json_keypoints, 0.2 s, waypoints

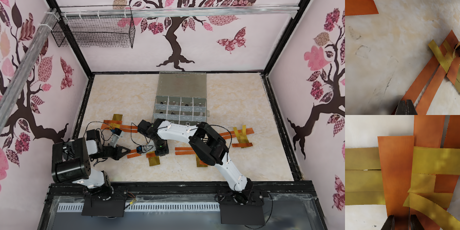R 208 62 16, -2 -1 -100, 97 25 -2, 16. L 206 239 16, 32 -69 -65, -43 -72 54, 0. Camera -180 -25 995, 53 3 -85, 3 -100 -2
{"right": {"points": [209.6, 64.0, 136.2, 190.2, 57.9, 16.6, 224.8, 66.8, 15.9]}, "left": {"points": [167.6, 321.4, 94.0, 201.6, 231.9, 21.0, 210.3, 246.3, 10.1]}}

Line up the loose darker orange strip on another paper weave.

{"right": {"points": [206.5, 63.7, 141.6, 191.9, 57.5, 21.8, 220.3, 65.0, 21.5]}, "left": {"points": [161.7, 320.8, 87.3, 191.3, 235.5, 7.5, 199.2, 250.6, -3.1]}}
